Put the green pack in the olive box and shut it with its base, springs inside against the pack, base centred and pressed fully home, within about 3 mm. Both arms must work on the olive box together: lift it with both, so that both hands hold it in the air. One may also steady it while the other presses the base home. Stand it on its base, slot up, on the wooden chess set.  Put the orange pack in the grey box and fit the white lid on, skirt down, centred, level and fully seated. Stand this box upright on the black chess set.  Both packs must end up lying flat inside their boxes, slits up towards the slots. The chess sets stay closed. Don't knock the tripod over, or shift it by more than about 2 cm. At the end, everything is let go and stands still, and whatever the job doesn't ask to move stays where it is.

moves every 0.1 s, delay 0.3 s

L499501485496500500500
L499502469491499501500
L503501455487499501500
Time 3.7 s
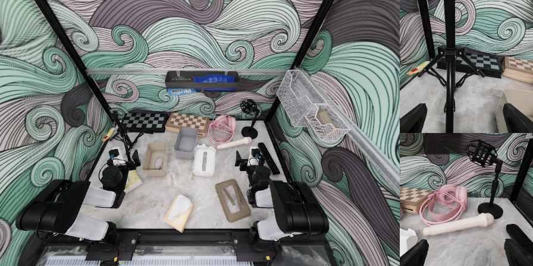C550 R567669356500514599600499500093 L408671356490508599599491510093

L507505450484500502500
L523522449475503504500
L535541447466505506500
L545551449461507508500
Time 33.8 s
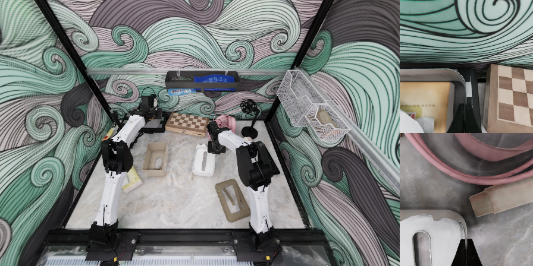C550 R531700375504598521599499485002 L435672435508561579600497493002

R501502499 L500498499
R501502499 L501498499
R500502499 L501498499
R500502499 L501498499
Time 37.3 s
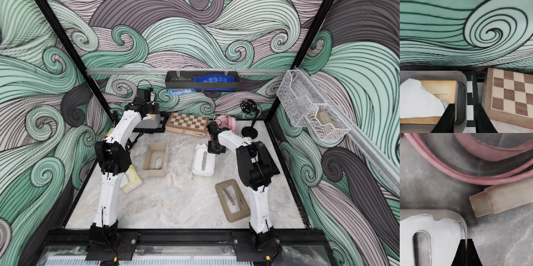C550 R531700375504598521599499485002 L434658430506560580600498494024

R499451496499500501498 L532494447479500469523
R495433504504499503498 L539494438475501463500
R481426510517498514498 L542500433471501460500
R471424509528497524498 L542506432468500460500
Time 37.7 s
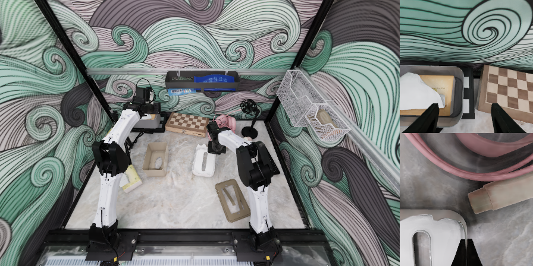C550 R531697372505599515599497485002 L438652421516565575598481496065

R465425500535497533498 L543510432465499461500
R458424501541496538498 L544510432463499462500
R453423504544495541498 L545509431461498464500
R449421506546495542498 L545506431459497465500
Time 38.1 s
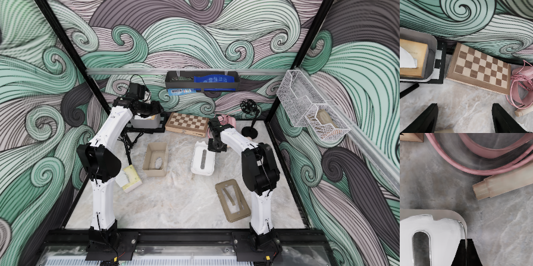C550 R528688369492596526598512485002 L447647405537570561588452502066

R449417506548495543498 L546503432457496467500
R450411505550495544498 L546501434456496469500
R453406502551495545498 L546501435454496470500
R456401498551495546498 L546501435453496471500
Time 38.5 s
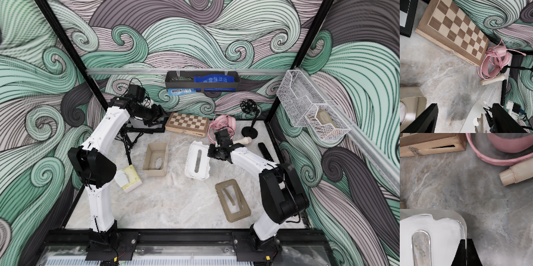C550 R519682361463578550589545494002 L460645386558570541568431522066

R460403496548496544498 L541501440456496474500
R464406493546496541498 L537499446460497477500
R470423495537497533498 L528500459469497482500
R479441496528498524498 L520501471476498486500
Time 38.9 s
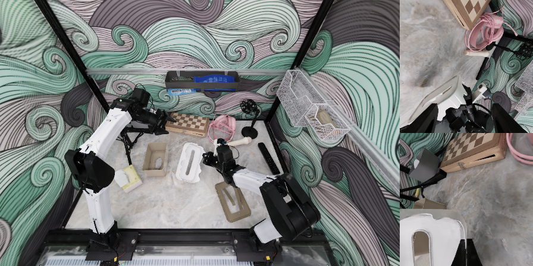C550 R507673356439539569566573517002 L475643366576563515547430554066

R489443501522500518498 L512504483483499491500
R495445504519502514498 L507505491488499494500
R497450505516502511498 L505507495491500496500
R498458505513502508498 L504508495492500496500
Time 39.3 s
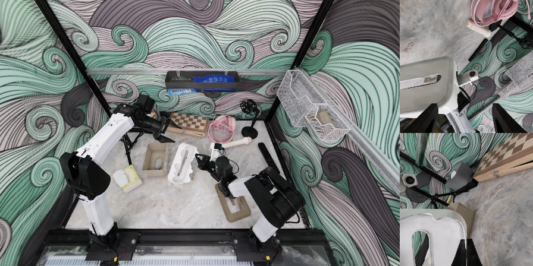C550 R501669353432519570553579530002 L480642357582557507539436566066

R498463504512502507498 L504508494492501497500
R498465504511501506498 L503508494492501497500
R498468504510501506498 L503506495493501498500
R498473503508501504498 L502507496494501499500
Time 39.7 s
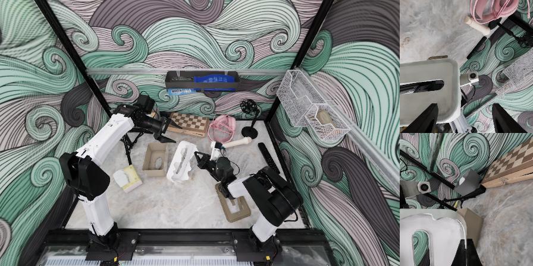C550 R501665353432512572550580534002 L481642357583556506538436567066

R498478502506501503498 L501508498495500500500
R499485501504500502498 L500508499496500500500
R500492500 L500508500497500501500
L500506501
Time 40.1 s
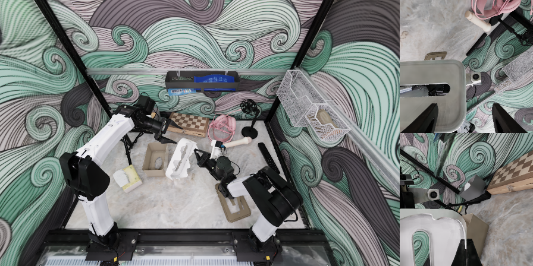C550 R500659354432505573547579539002 L481641356584554504536438569066

L500505502
R501502500 L500504502
R501502500 L500501502
hold
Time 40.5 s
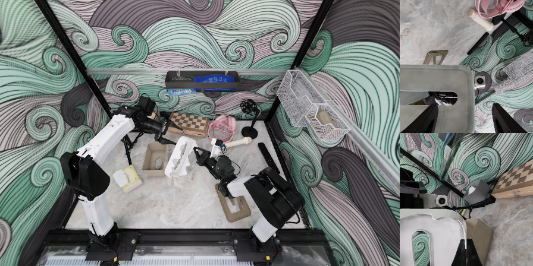C550 R500657354432502573546579541002 L481643355584554502537440571066

R500502500
R500503500 L500498502
R500503500 L500498502
R500503500 L500498502
R499503500
R499502500
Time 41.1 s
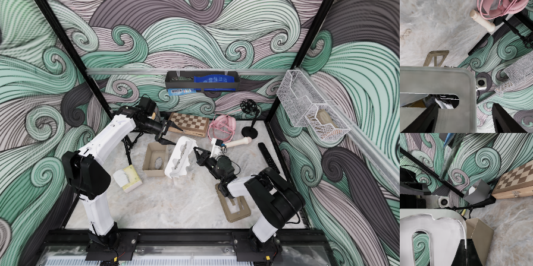C550 R500656354432502573546579541002 L481644355584554502537441572066

hold
hold
hold
hold
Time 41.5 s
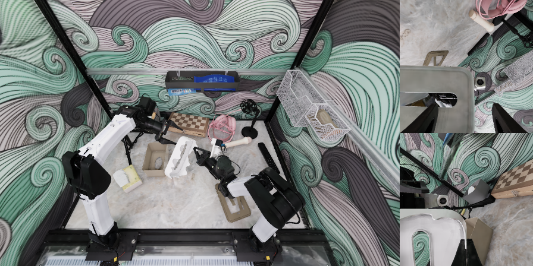C550 R500657354432502573546579541002 L482643355584554502537440571066

hold
L512503497502499499500
L525505494503499498500
L528507491
L524499491503499498500
L515490496505498498500
